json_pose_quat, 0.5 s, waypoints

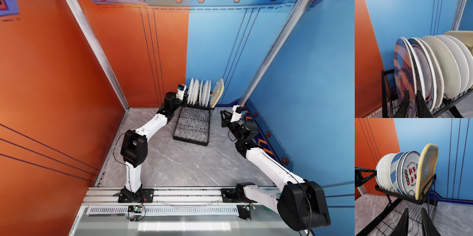R 403 -230 308, 96 29 5, 29 -95 -14, 20. L 547 -4 330, 80 -59 -5, -60 -80 -1, 13. Camera -56 58 795, 65 0 -76, 0 -100 0
{"right": {"position": [0.403, -0.230, 0.308], "rotation": [0.154, -0.688, -0.054, -0.707], "gripper": 0.020}, "left": {"position": [0.547, -0.004, 0.330], "rotation": [0.213, 0.688, -0.230, 0.654], "gripper": 0.013}}

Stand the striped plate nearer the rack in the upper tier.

{"right": {"gripper": 0.019}, "left": {"position": [0.539, 0.002, 0.287], "rotation": [0.208, 0.739, -0.234, 0.596], "gripper": 0.012}}
